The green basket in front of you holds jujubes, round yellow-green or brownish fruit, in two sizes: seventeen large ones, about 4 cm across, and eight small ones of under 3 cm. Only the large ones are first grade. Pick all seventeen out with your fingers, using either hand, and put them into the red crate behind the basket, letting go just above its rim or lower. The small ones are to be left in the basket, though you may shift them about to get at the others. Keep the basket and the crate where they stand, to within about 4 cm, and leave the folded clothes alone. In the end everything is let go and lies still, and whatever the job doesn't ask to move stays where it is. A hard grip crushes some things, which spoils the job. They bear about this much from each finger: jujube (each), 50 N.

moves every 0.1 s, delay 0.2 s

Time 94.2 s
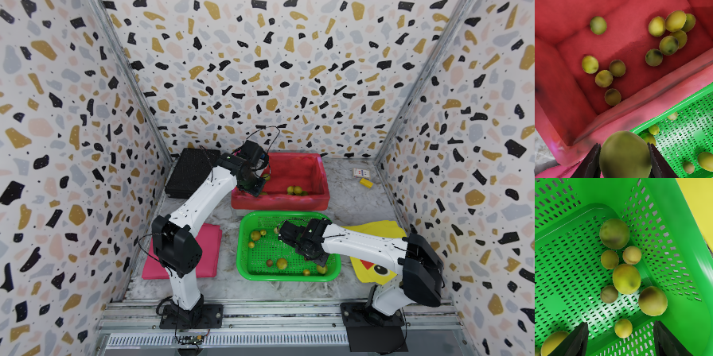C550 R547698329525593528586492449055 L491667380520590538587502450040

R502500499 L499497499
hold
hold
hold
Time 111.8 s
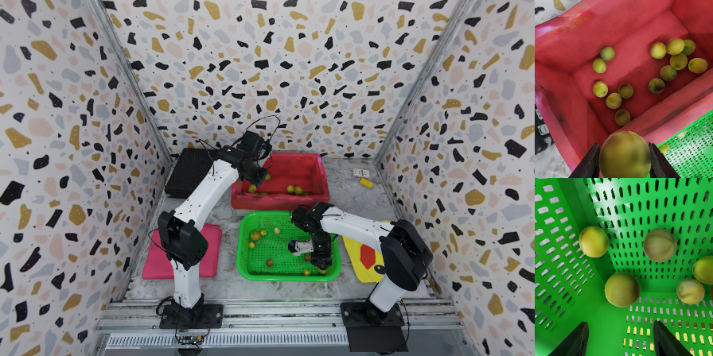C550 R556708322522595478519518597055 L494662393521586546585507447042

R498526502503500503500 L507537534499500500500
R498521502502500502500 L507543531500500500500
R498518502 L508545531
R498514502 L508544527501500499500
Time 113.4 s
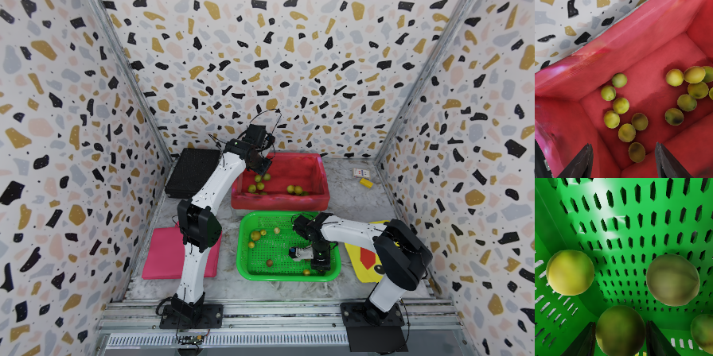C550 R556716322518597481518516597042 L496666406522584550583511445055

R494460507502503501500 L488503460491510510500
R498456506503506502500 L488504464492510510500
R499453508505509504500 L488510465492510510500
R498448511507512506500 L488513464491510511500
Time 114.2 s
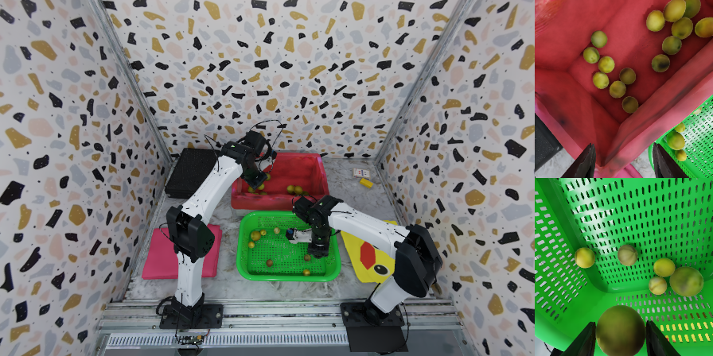C550 R550697329509599490526508596042 L491666387515592536570516431051

R497455522511514510500 L489513463491511510500
R497455524512515510500 L489515461491512511500
R498462522510514509500 L490516464491511511500
R497464526511514510500 L491520462491511512500
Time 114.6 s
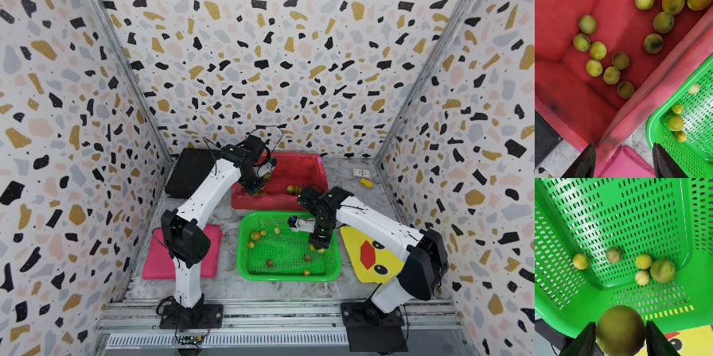C550 R548686336500600498538501592042 L489667378510595530562518423051

R497466531512515510500 L492524461491512512500
R497472525510511509500 L493522467491510510500
R495474530511512509500 L497524470492510510500
R493477536512512510500 L500528470492511511500
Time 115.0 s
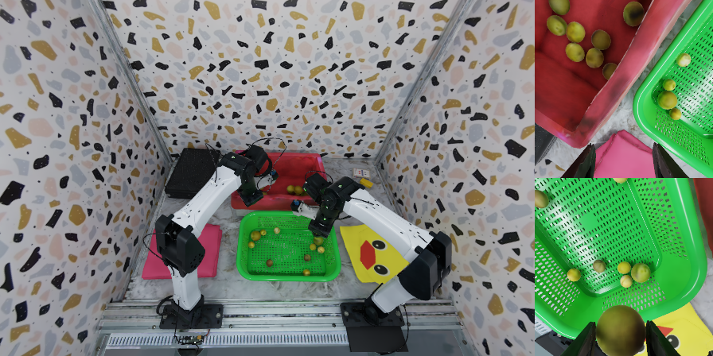C550 R547679343493600507549497587042 L488671369505597525553519417051

R491476546514514512500 L504537467491512513500
R489478553515515513500 L508540470491513513500
R488482553515515512500 L509539477493511511500
R488483551514514511500 L508537482493510511500
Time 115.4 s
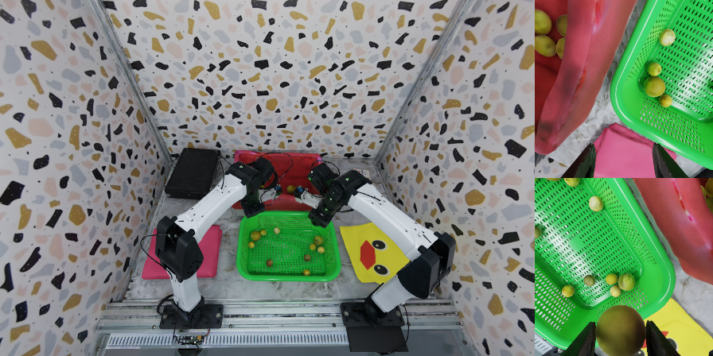C550 R547673353487598518561494579042 L490679360497598518540518410051

R490484540512510509500 L504530487494507509500
R491484537511509508500 L503531489494506509500
R493484535511508507500 L501533488493505509500
R494484533510507507500 L501533487492504509500
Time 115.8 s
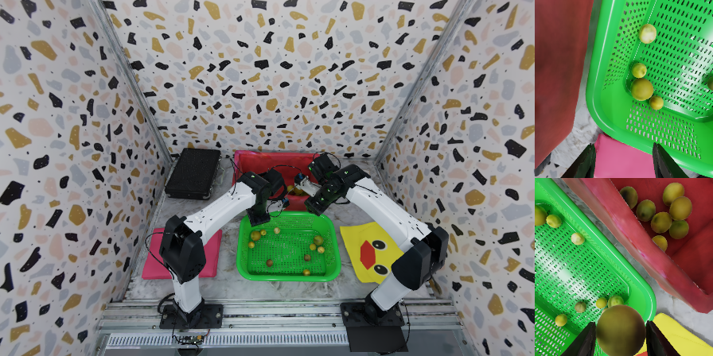C550 R544672362483595526568493573042 L494684357494598518532519407051

R495485531510506506500 L501531487492504508500
R496485528509505506500 L499529488493503508500
R496485526509505505500 L498527488493503508500
R496485524508505505500 L497526489493503507500
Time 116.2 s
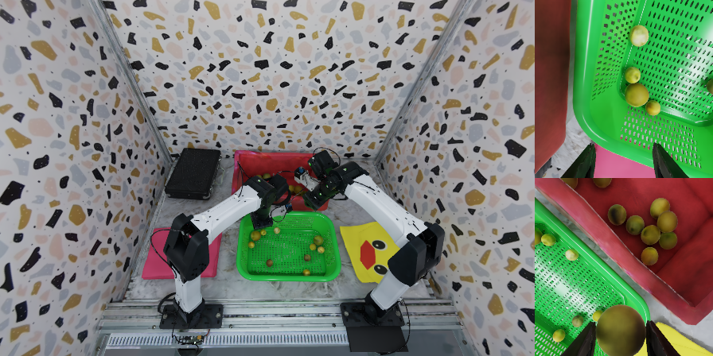C550 R543671368481593530572492569042 L496688355492598517529518406051

R496486523508504505500 L497525489493502507500
R497486523508504504500 L496526488493501507500
R497486524508504504500 L497526487493501507500
R497485523508504504500 L496526487493501507500
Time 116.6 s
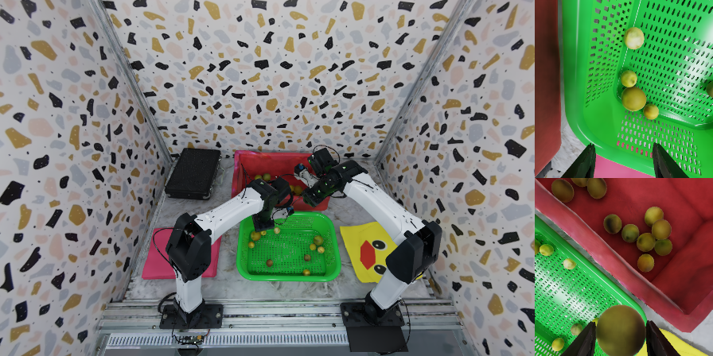C550 R542671371480592533574492567042 L497690355491598516527518405051

R498486520508503504500 L495523489494500506500
R499486517507503503500 L493520490494500506500
R499487516507503503500 L493519490494500506500
R499487515506503503500 L493518490494500506500
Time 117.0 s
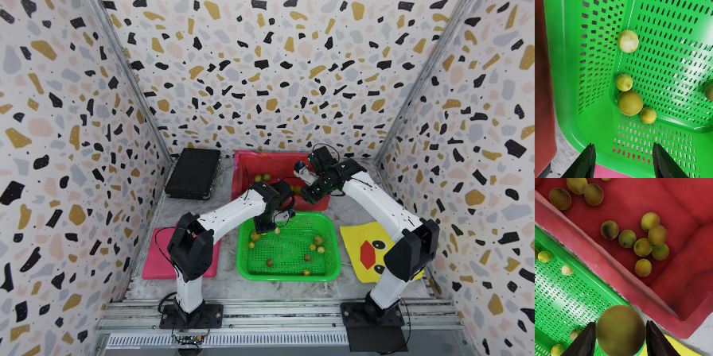C550 R542670373479592534575492566042 L498692354491598516525518405051

R499487514506502503500 L492518490494500506500
R500487514506502503500 L493516491494500506500
R500489512506502502500 L495510494496499504500
R500493508504501501500 L497503497
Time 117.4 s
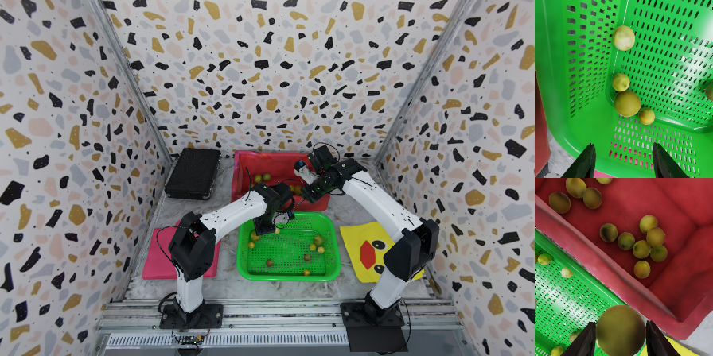C550 R541669375479591536576492565042 L498695353488598514525516404051

R499496504 L497500497
R499498502 L498499497
L498499498
hold
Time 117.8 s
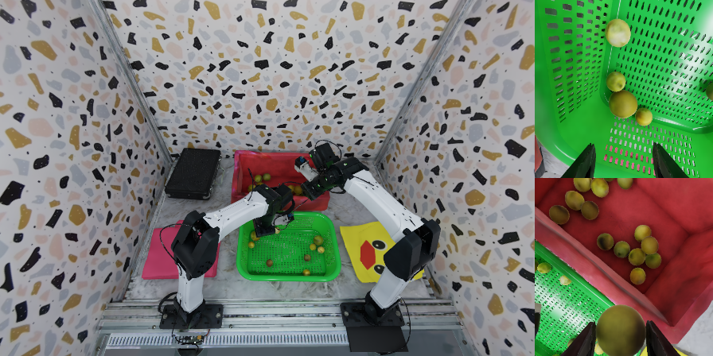C550 R541667377477589539577492564042 L497697352486598511525515404051

hold
hold
hold
R502501510 L499510501503500502500
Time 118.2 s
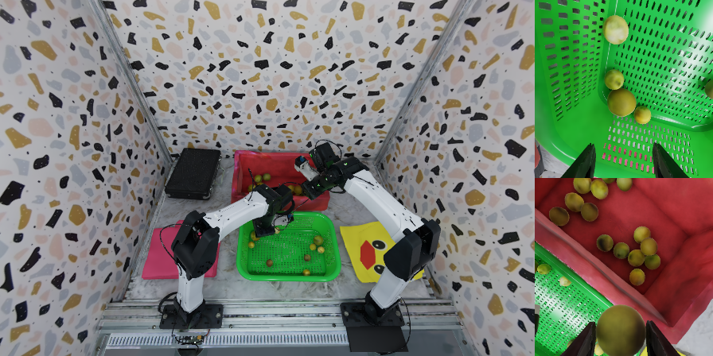C550 R541667377477589540577491564042 L497697351485598511525514404051

R503501522500501500500 L498520501505500504500
R504501532501501500500 L497529504507501505500
R506502535501501499500 L498532511509500504500
R505505534 L499531516508500502500
R505508533500500499500 L500531518507500500500
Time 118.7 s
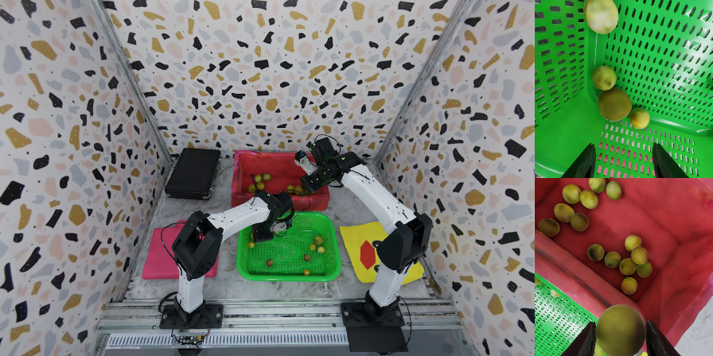C550 R542667386478588542579490561042 L494704349479597512523517404051

R505516529500500499500 L501527516505500498500
R505522527499500498500 L502522514504500498500
R504526525500500499500 L502516514504500498500
R502527526502500499500 L501514512502501498500
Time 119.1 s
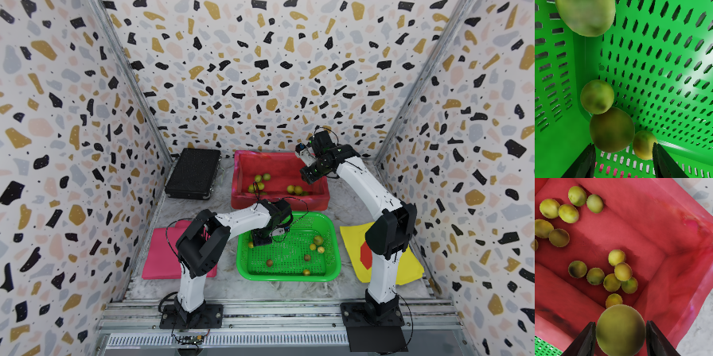C550 R543670397480588544580489559042 L493713351477596516523521405051

R502524522 L500511508
R501524519 L500509506
R501519511501499500514 L501507504
R501515505500499499514 L502506504
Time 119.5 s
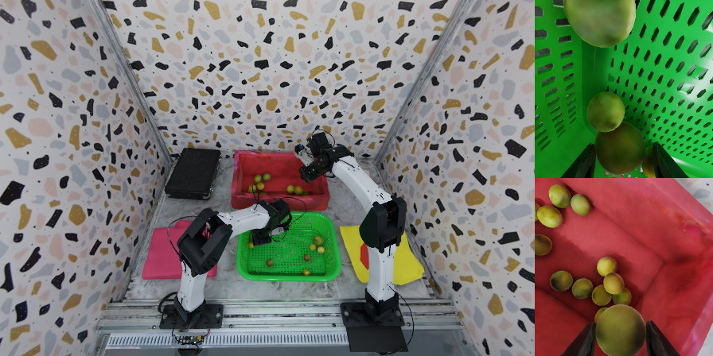C550 R544677405481587545581488558042 L493716353478596518523523406051

R502501495499498499510 L502505504500501499495
R502491489499498498500 L501505503500501499495
R505481478497493495500 L501505503499501499493
R507470469495489492500 L501505502499501499493
